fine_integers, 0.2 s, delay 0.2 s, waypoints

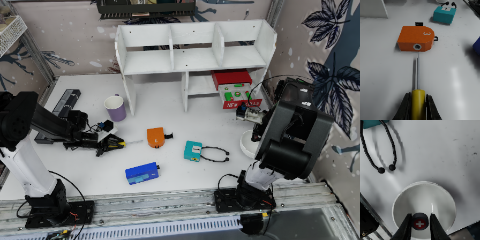R 191 -378 104, 12 21 -97, 86 -51 -1, 23. L 257 141 20, 12 -87 -49, -99 -14 1, 19. Camera -227 -69 712, 65 -5 -76, -8 -100 -1
19085,-37850,10372,-26048,-14807,-3216,2319,25696,14121,2042,16992,-14721,9895,1856

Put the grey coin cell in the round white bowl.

18392,-38999,9972,-25977,-14955,-3303,1762,25677,14100,2036,16935,-14764,9851,0
